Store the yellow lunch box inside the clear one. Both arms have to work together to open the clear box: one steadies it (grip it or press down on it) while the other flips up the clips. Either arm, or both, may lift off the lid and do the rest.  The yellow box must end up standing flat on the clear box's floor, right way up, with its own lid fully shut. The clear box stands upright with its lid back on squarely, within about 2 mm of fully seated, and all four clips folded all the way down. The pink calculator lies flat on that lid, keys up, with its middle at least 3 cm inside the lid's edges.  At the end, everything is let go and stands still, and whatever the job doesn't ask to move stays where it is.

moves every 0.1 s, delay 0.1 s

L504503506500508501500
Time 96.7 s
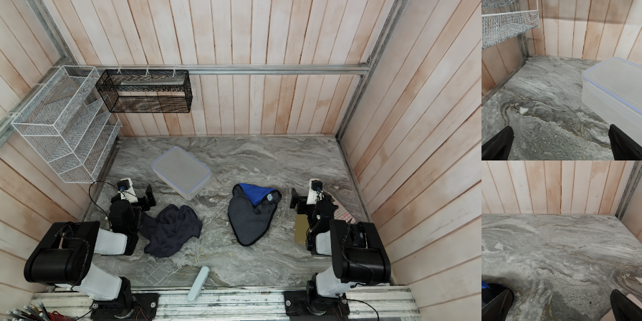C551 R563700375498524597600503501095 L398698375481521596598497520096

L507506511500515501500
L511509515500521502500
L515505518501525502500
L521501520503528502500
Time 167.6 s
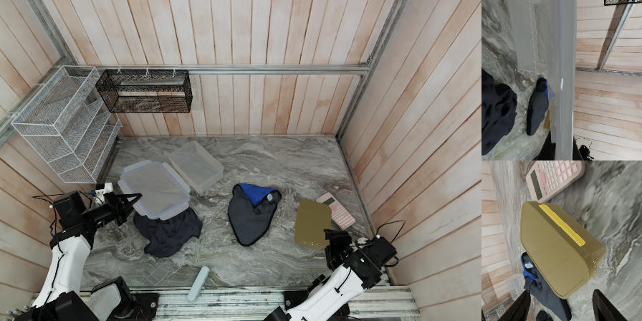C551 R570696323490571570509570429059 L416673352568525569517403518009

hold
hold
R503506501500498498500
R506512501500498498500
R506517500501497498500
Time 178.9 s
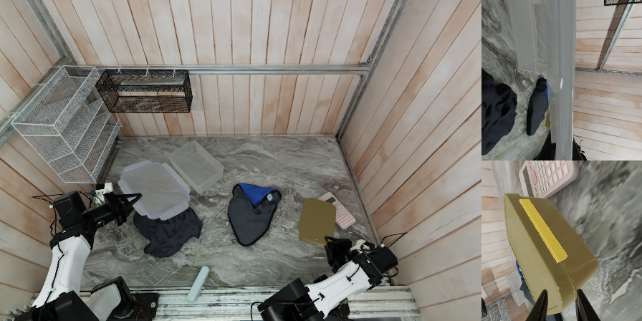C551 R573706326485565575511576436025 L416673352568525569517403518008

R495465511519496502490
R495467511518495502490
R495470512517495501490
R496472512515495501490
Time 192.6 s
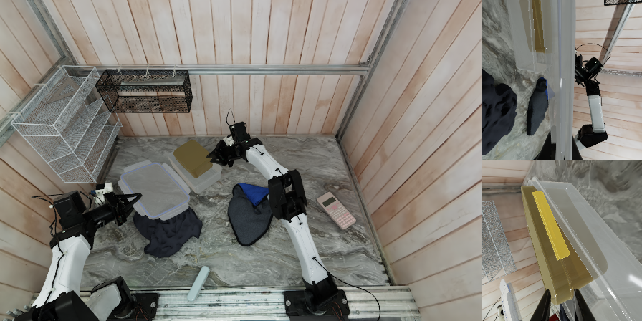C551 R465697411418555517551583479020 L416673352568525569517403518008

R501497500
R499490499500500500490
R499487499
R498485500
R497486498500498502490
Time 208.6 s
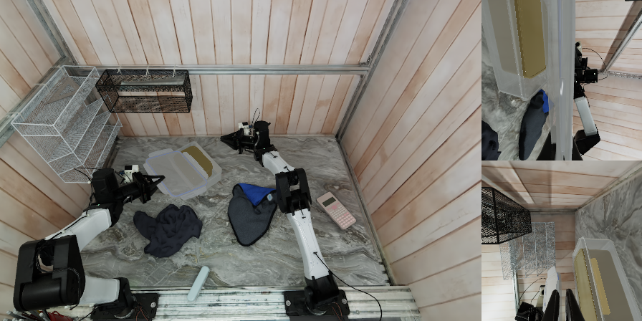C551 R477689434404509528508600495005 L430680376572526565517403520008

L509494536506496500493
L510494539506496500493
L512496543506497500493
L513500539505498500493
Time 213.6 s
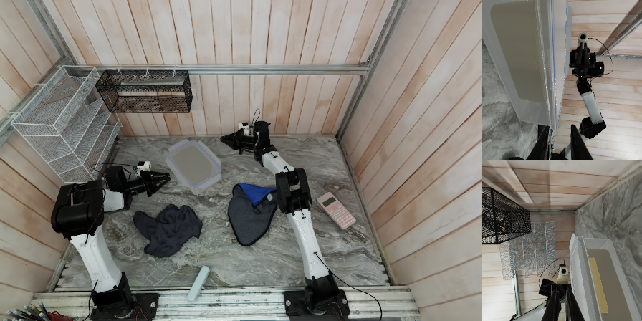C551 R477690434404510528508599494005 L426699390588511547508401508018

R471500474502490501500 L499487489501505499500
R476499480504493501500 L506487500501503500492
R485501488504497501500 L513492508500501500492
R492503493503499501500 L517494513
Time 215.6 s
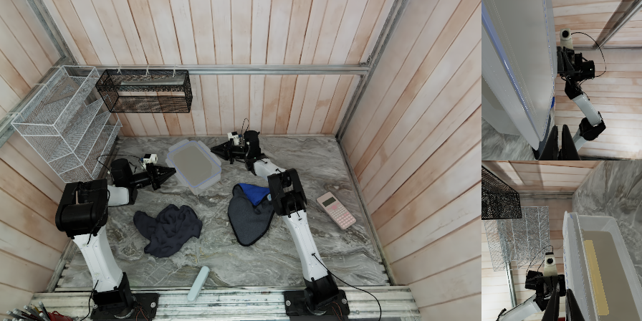C551 R466696424403509521508600495005 L433694394590509543508400503006

L500505501
hold
L500498500
hold
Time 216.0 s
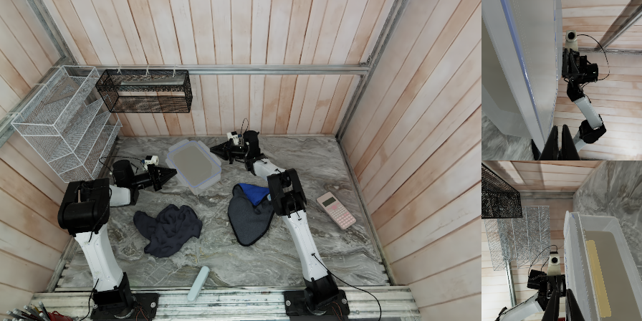C551 R466696423403509521508600496005 L433696394590509544507400506006

hold
hold
hold
hold
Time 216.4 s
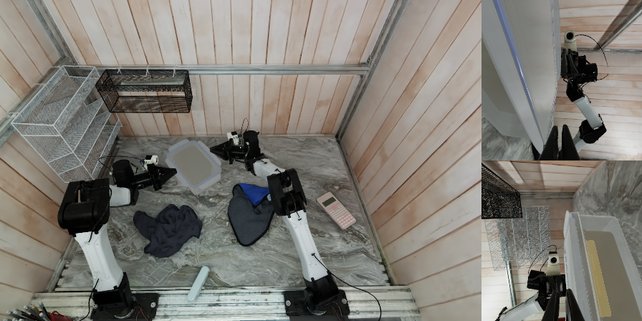C551 R466696423403509521508600496005 L433695394590509544507400505006

R504500502
R506500504
R507500504
R505500503
R504500502
R504500503
R504500503
R504500503
R504500503
R503501502
R503503501
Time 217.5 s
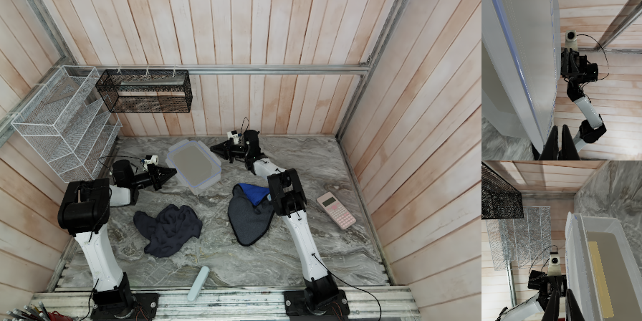C551 R466695424403508521508600496005 L433695394590509544507400505006

R501505500
R500505499
R499504499
R499505499
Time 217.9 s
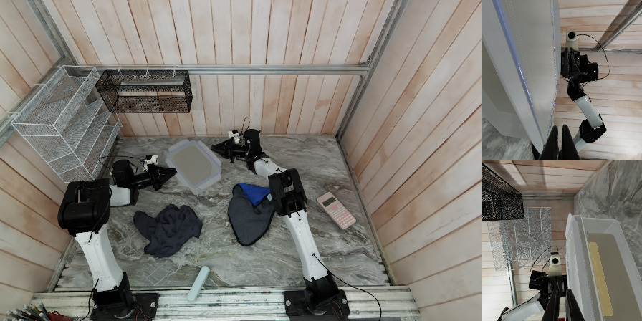C551 R467694424403509521508600496005 L433695394590509544507400505006

R499505499
R499505499
R499504499500501500540 L500500500499500500540
R499504500500501500540 L500500500499500500540
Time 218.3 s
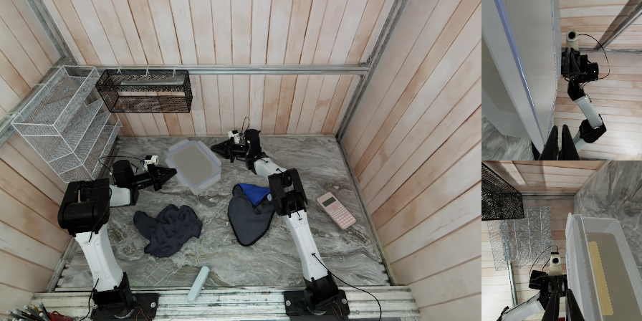C551 R467694424403509521508600496014 L433695394590509544507400505014

R500504500499501500540 L500500500499500500540
R500505500499501500523 L500500500500500500528
R500506500498501500514 L500500500500500500519
R500506499 L500499500500500500505
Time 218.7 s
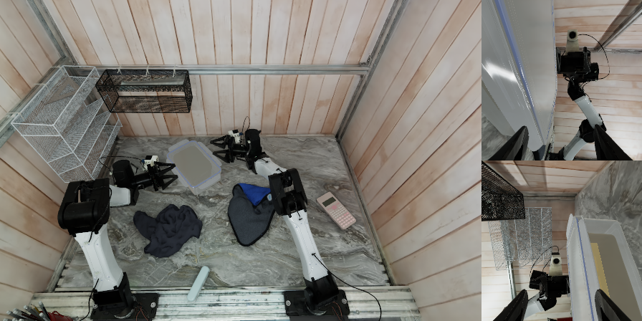C551 R467694425403508521507600497065 L433695394590509544507400505069

R501506499
R501505500
hold
R488499493500498500500 L504501503500498501500
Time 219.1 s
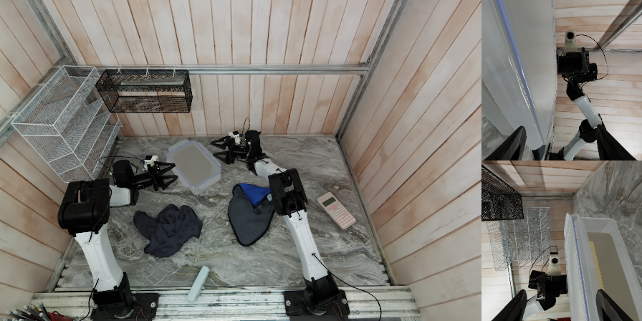C551 R468696424403508521508600495066 L433695394590509544507400506071

R477499485500495500500 L508502507500497502500
R474499483500495500505 L512503510500495503500
R472499481500494500505 L514503512500493504500
R477499484500495500518 L509502511501494503517
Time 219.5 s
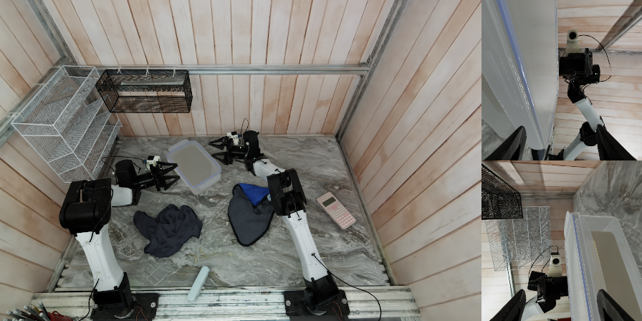C551 R465696423403509521508600495069 L436697395589510544508401508071

R481499485500494500516 L505499509502495503517
R494499492500496500509 L497496503503499501509
R508499502500499500500 L487493497504502499500
R519499509500501500500 L480490493504504498500
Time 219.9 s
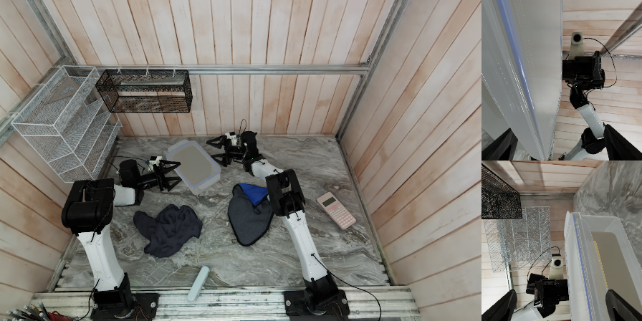C551 R464696423403509522508600495086 L437698396588512546509401510087

R525499512500502500500 L475489489504506497500
R528499515500503500500 L475488485504508496500
R532494503499507496460 L471489493502504502460
R533488488497510492460 L468491502500498508460
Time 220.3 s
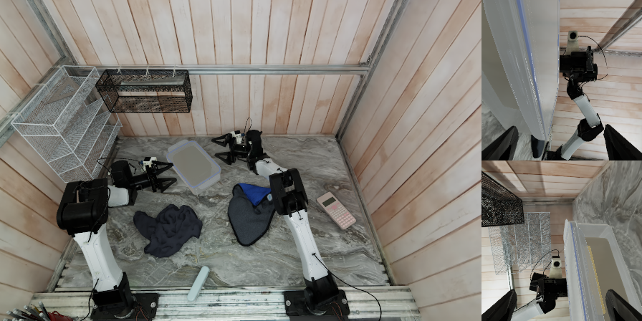C551 R471696427404509525508600494077 L430697393590509543506401509078

R528480480498511491465 L468490509500495511460
R517460481505514494470 L470489520501494509460
R507454481510516496477 L472496529500494506468
R501465482509515497491 L476502529499495504488
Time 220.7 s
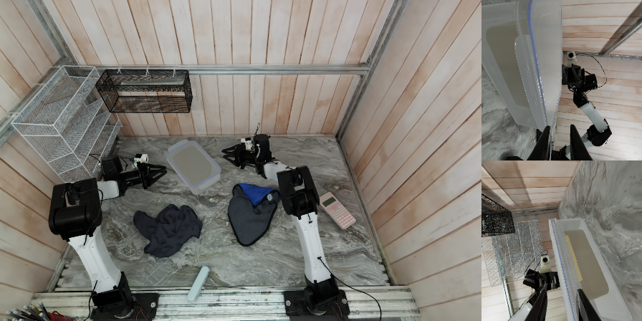C551 R480698420409521535515597483022 L422694397588516545512401510013

R497475484508515498500 L478503533499497501500
R497478486508517500500 L480500536500498498500
R501478488507519501500 L481493539503499496500
R503473489508520502493 L481490540504500495500
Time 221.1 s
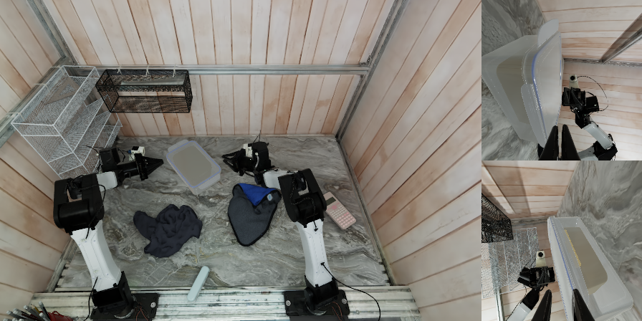C551 R481698412416525548518596481018 L417694407587517547513401510005

R503467490510521502493 L481487541504500495500
R504466490510521503500 L481486540504500495500
R504468489510522503500 L493489539502505495500
R505470489509523503500 L505494538500510494500
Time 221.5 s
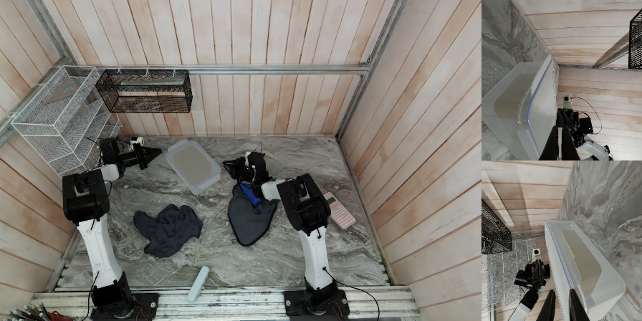C551 R481698405427527563517596479012 L413692421587511547509401507005

R506472490508521503500 L512498533499512494500
R507472487508524503500 L520505527498512495500
R508472485508527503500 L521509524497512496500
R505474480508530503495 L523512517498508497500
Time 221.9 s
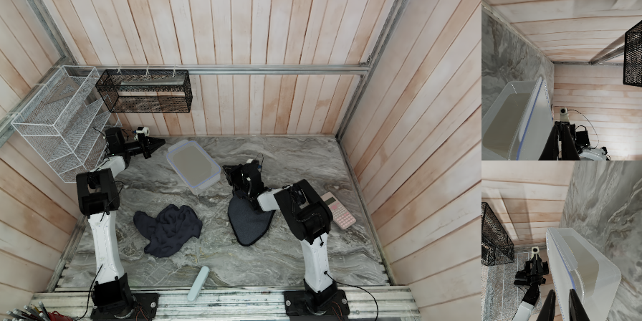C551 R482698399441526576515596478012 L416691433592507539506400503005

R501474479508532503495 L524515510498504498500
R496479481507533502500 L516512501
R493485483506534501500 L507507502
R492486483506535501500 L499506503
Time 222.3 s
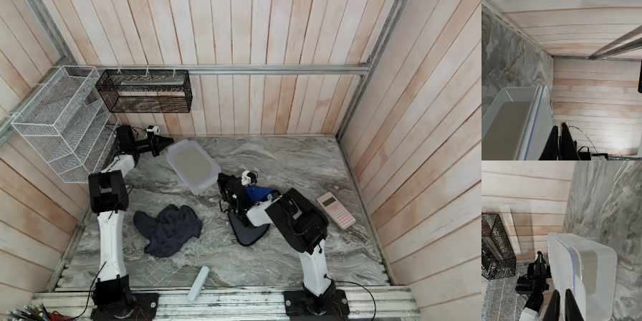C551 R477697390462524589511597479004 L424694436594505532504400504005

R491488483505536501500 L496506503
R493496481503535499500 L496507503
R497501481502533498500 L496507503
R502503484501528497500 L496507503
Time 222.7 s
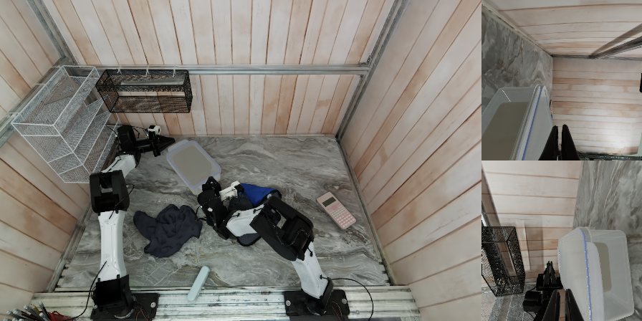C551 R469693383487518598503598482004 L425694436595505532504400504005

R503505492501525497500 L496505502
R502505498501522498500 L496502502
R501506504501516498500 L496499501
R501507504500511497500 L497499501
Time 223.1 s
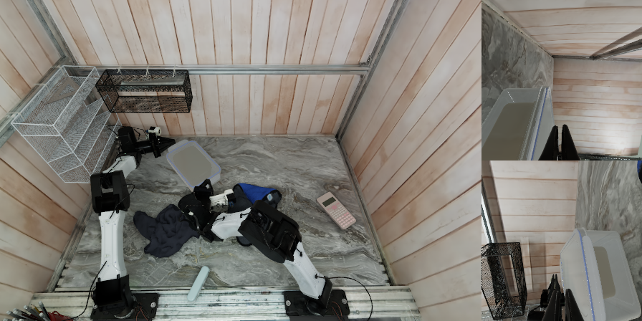C551 R467693381509516598498599484004 L424696436594505533504400505005

R502507504500507497500 L498499501
R500505506500505497500
R499504507500503498500
R498503509500503498500
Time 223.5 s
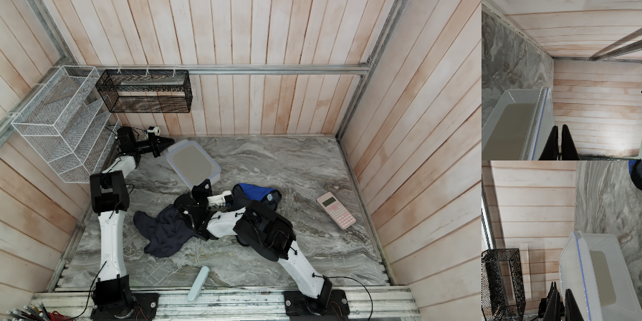C551 R467695382514515598497599485004 L423696436594505534504400504005

R498503507500502498500
R499502506
R501501504499502498500
R501500504500502498500
